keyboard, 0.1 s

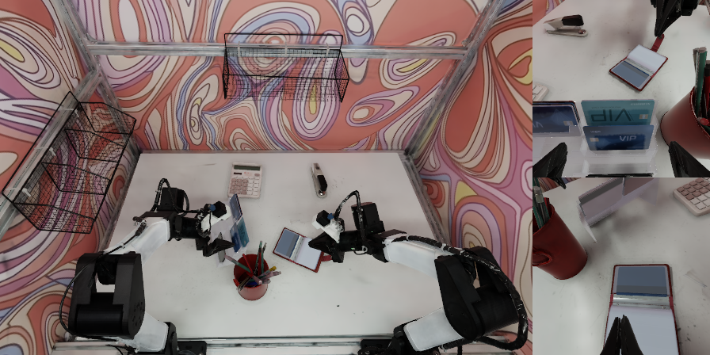R 150 800 395, -82 54 17, 32 19 93, 0. L -106 763 418, 81 54 22, 26 0 -96, 90. Camera 891, 1 77 63, 100 -1 0

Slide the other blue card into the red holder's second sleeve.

R> d11 f2 s3 i1 e1 l1 L> x1
